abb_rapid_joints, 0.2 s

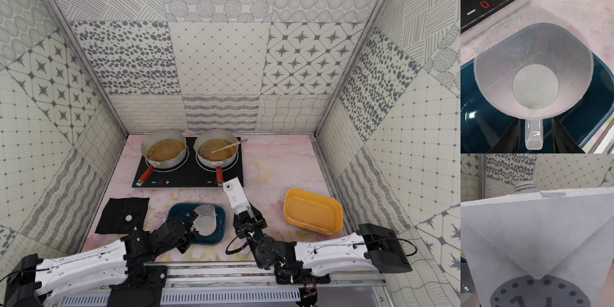R joints 86 57 16 40 67 -15, 172 -78 226, 95 32 -2, 31 -91 26, 50. L joints -63 45 20 -23 -14 -14, 140 110 84, 50 -48 -72, -70 -72 0, 35. Camera -127 -21 890, 63 -2 -78, -2 -100 1
T_ROB_R: MoveAbsJ [86.5,56.6,16.3,39.7,67.3,-14.9], vmax, fine, tool0;
T_ROB_R: g_MoveTo 49.6;
T_ROB_L: MoveAbsJ [-63.3,44.8,20.0,-22.9,-14.4,-13.7], vmax, fine, tool0;
T_ROB_L: g_MoveTo 34.6;

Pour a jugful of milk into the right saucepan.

T_ROB_R: MoveAbsJ [86.5,56.6,16.3,39.6,67.3,-14.9], vmax, fine, tool0;
T_ROB_R: g_MoveTo 6.3;
T_ROB_L: g_MoveTo 0.0;
